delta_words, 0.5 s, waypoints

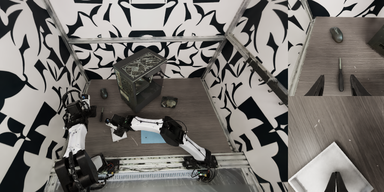R -180 863 328, -43 89 16, 35 0 94, 3. L -345 713 430, -3 59 81, 100 0 4, 45. Camera 887, 1 80 60, 100 -1 0

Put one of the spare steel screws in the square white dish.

R up 1 away 1 tipaway 0 open 13 L right 0 tipaway 0
